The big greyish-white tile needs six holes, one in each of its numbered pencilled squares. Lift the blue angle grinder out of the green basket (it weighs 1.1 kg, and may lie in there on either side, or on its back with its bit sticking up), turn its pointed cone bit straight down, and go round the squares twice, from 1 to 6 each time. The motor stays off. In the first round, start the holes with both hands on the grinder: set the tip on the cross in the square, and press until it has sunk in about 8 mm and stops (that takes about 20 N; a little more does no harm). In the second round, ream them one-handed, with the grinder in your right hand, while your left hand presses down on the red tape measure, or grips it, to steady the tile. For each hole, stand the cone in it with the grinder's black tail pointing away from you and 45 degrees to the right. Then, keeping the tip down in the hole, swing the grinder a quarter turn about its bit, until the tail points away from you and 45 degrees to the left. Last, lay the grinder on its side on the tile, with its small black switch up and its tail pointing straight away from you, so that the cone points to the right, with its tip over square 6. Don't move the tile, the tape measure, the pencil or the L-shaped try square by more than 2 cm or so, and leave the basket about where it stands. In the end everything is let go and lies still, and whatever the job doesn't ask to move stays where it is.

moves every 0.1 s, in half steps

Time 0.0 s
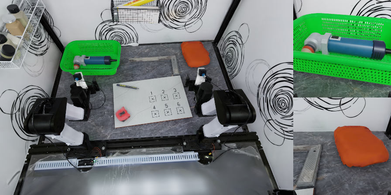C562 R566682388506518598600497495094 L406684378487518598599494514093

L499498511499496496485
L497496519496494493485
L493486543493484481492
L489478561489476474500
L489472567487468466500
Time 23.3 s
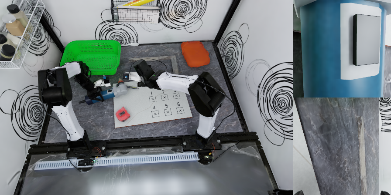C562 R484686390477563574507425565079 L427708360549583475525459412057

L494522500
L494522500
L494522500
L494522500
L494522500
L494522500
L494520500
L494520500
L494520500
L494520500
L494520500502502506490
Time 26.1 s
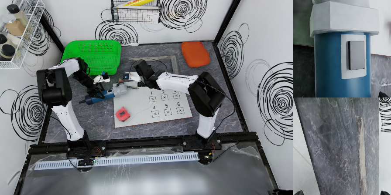C562 R484686390477562575507425565079 L429701364555580478523460411074

R489498490 L463424518502498514500
R473496476500494500500 L455430503505490519500
R464494466500490500500 L448432499514482523500
R455494454500488500500 L443432494524474527500
R451492449498488499500 L441438495528468528500
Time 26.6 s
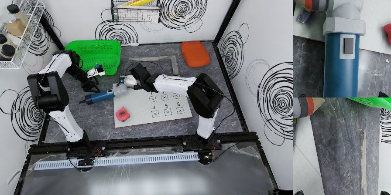C562 R476685383471562573502424565079 L425687365553584490531469410074

R449490445498486499500 L439452497530464529500
R450490445498488499500 L437460506533460531500
R455498446497488497500 L437462510533458533500
R457504447497488497500 L434458517537458532500
R456510450497488497500 L433456520537456532500
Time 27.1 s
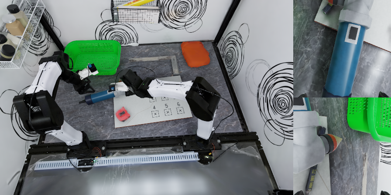C562 R463682371460561569495424565079 L419677361544589515551489415074

R454514452497490497500 L431454520539456531500
R451518455497490497500 L431452520539454531500
R450520457499488496500 L428450519541454529500
R449526462499488496500 L427448521542452528500
R445528465499488498500 L425446522542452528500
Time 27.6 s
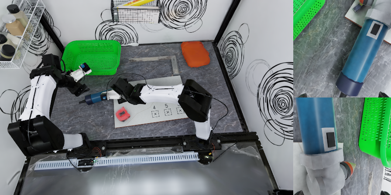C562 R451685361454562563487425565079 L412669360528586542568512428074

R441526466500488500500 L425444522542450528500
R441522466502488499500 L425442522542452528500
R459514476502490501500 L434452523535460524500
R464510480502492501500 L436454523533462522500
R471508485502492501500 L440456522530464521500
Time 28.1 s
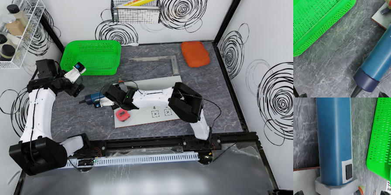C562 R441690354450562560483425563079 L406663359513580559577529444074

R469510485502492501500 L441456520530464519500
R471510485502492499500 L443454519530466519500
R481508490 L447458520525472516500
R483506492 L451462519522474515500
R488506493500496500500 L453462518522474515500
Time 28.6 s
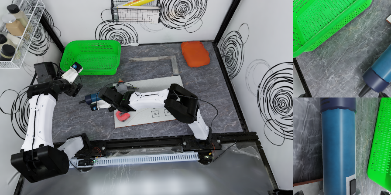C562 R437691352447562558481424562079 L403660358505575566580536453074

R485506491 L453462516522474515500
R485508489500494500500 L454458514524474514500
R485508489 L455456516524474514500
R487508491 L455460516522476515500
R493506496 L457464517520478513500
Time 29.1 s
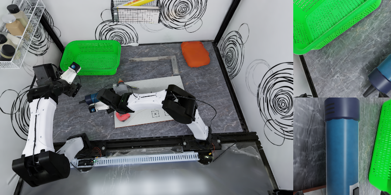C562 R434692350446561557480424562079 L402659358500572569582540459074

R496504499 L461468516518480512500
L463468516515482511500
L463468516515482511500
L463468516515482511500
L469470514515484511500
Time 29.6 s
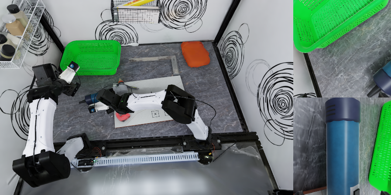C562 R434692350445561557480424562079 L399657359496570571583543463074

L476474512513488509500
L484482508510492506500
L491492506
L497498503
hold
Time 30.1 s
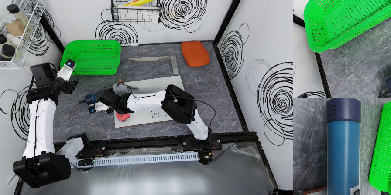C562 R434693350445561557479424562079 L396654360490566575583548470074

L504504499
L504504499
L504504499
L504504499
L504504499
L504504499
L504504499
L501504498
L501504498
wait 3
R494510518
R491522536
R485538554
R489548569
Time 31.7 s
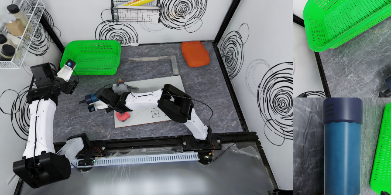C562 R431697354445562557479424562079 L397655360490566574583547470074

R489544567499498498500
R490526542
R489516530
R490514523
R488518526
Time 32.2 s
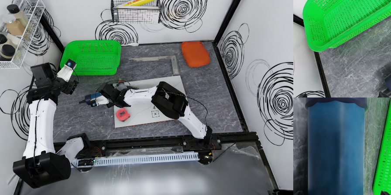C562 R429703363445562556478425562079 L397655360490566574583547470074

R494522524
R501516520
R500510516
R498506515
R496508516
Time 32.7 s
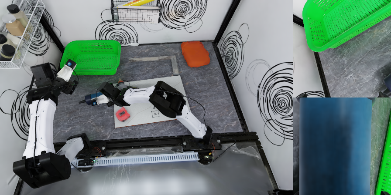C562 R429706366445562556478425562079 L397655360490566574583547469074

R501514510
R505516505
R508516498500500500486
R509520496499500498486
R510518497499500498460
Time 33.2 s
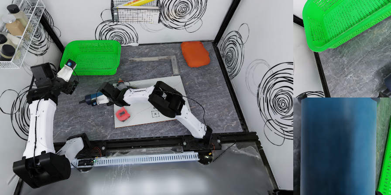C562 R428707366444562555477425562062 L397655360490566574583547469074

R508512500500502500460
R507508504500504500460
R507506504500504500460
R507508504500504500460
R507508504
R507506504
R507506504
R507506504
R507508504
R507506504
R507508504
R507508504
R503490505503504503490
R498474509504504507490
R491446513507504513490
R486416518511504520490
R480398520512504524490
R480370520512504524490
R478342520513506526490
